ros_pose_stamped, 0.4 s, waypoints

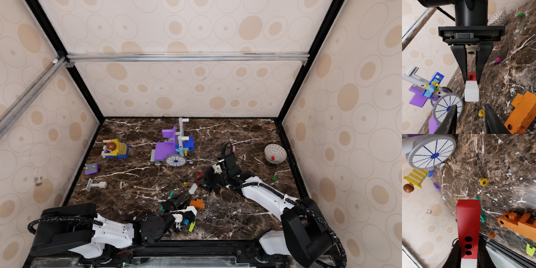R 245 -54 123, 16 77 -61, -48 -48 -74, 20. L 175 -4 138, 79 -59 -13, -48 -48 -74, 33. Camera -109 -58 888, 64 -1 -77, 0 -100 1
right_pose: {position: {x: 0.2452, y: -0.0542, z: 0.1230}, orientation: {x: -0.859, y: 0.259, z: 0.037, w: 0.439}}
right_gripper: {position: 0.0199}
left_pose: {position: {x: 0.1753, y: -0.0039, z: 0.1378}, orientation: {x: -0.555, y: 0.507, z: -0.656, w: 0.064}}
left_gripper: {position: 0.0331}

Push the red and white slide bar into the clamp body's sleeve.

right_pose: {position: {x: 0.2449, y: -0.0543, z: 0.1225}, orientation: {x: -0.859, y: 0.260, z: 0.038, w: 0.439}}
right_gripper: {position: 0.0138}
left_pose: {position: {x: 0.1875, y: -0.0147, z: 0.1356}, orientation: {x: -0.554, y: 0.508, z: -0.657, w: 0.058}}
left_gripper: {position: 0.0344}
